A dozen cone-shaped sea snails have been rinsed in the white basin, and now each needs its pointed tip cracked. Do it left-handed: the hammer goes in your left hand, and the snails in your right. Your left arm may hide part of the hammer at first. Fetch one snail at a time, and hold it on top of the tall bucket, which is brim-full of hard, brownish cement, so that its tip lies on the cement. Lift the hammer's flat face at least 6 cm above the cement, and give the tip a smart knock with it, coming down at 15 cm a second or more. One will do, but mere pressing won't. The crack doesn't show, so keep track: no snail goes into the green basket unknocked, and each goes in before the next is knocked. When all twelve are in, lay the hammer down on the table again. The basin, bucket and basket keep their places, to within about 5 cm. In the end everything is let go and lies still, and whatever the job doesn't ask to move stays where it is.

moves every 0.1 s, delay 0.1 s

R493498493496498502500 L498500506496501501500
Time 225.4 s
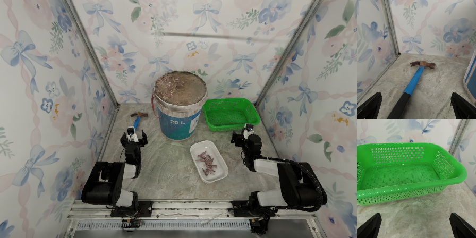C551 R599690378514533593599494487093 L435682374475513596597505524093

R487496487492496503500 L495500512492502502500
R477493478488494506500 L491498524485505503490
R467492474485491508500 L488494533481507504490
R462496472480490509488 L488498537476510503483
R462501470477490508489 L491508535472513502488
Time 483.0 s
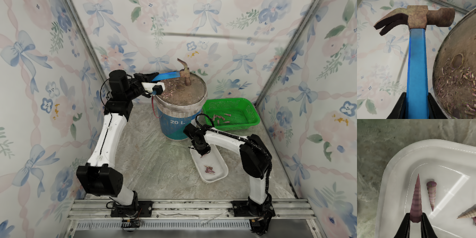C551 R536707357515597521554509417014 L479599393569501572519596480025

R499504499
R499503499
R499503499
R499503500
R499503500
R499503500
R499503500
R499503500
R501492497500498500490
R502481493500496500490
R502472491500488500490
R501463490501480501490
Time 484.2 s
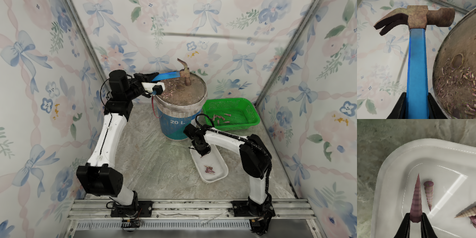C551 R536707356516597519555507417014 L479599393569501572519596480025

R499458492502473503490
R499458492503470503490
R499463491502468501490
R500468490502467499490
R500470490502467498490
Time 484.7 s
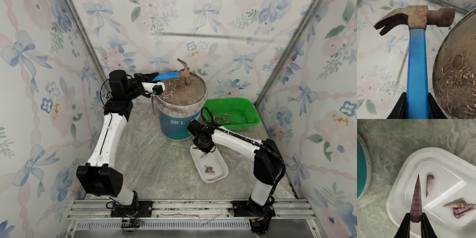C551 R535693354506597525575512436014 L479599393569501572519596480025

R500469491503466499490
R499466492504467499490
R498464493505467499490
R497463495507467499490
R496461497508467500490
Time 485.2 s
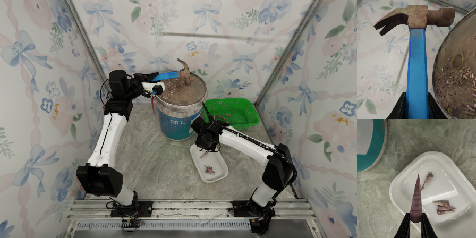C551 R536683351498596527595510470014 L479599393569501572519596480025

R496460498509467500490
R496459499509467500490
R497459500510468500490
R498460501511468499490
R498459501512468499490
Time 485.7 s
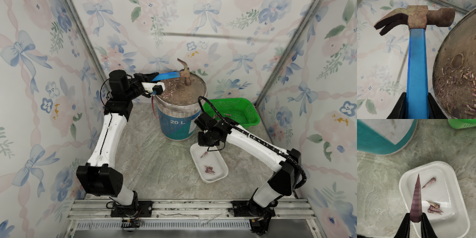C551 R534673350489594532599510504014 L479599393569501572519596480025

R499459503513469499490
R499458504513469499490
R499458505514470498490
R499458505515470498490
R499458506516470497490
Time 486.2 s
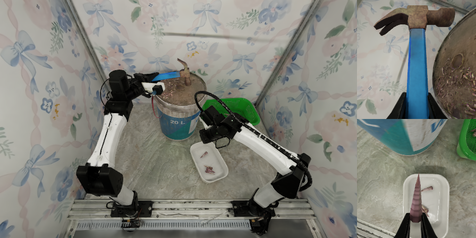C551 R533660351480591537591503542014 L479599393569501572519596480025

R500458506516470497490
R500457508517471497490
R500458509518471496490
R500459509519472496490
R499459510519472495490
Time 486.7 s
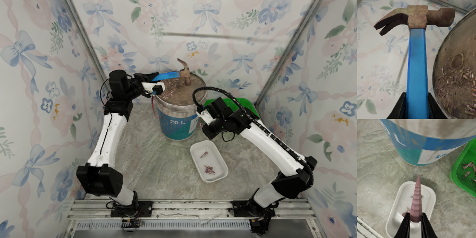C551 R534650354473586543575491565014 L479599393569501572519596480025

R499459511519472495490
R498460514520473494490
R497465516520474493490
R496471518519474491490
R495472519520475491490
